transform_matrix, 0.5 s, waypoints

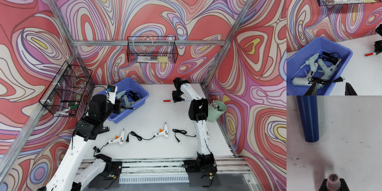R 508 -228 32, 10 2 -99, -99 -2 -10, 14. L 284 203 365, 88 -28 -38, -31 -95 -2, 40. Camera -120 65 886, 63 -1 -77, -2 -100 0
right matrix: 0.023 -0.995 0.101 0.508 -1.000 -0.021 0.022 -0.228 -0.019 -0.101 -0.995 0.032; gripper: 0.014
left matrix: 0.358 -0.307 0.882 0.284 -0.132 -0.951 -0.278 0.203 0.924 -0.017 -0.381 0.365; gripper: 0.040

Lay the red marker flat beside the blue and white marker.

right matrix: -0.005 -0.998 0.060 0.503 -1.000 0.005 0.000 -0.234 0.000 -0.060 -0.998 0.016; gripper: 0.051
left matrix: 0.358 -0.308 0.881 0.284 -0.132 -0.951 -0.279 0.202 0.924 -0.017 -0.381 0.365
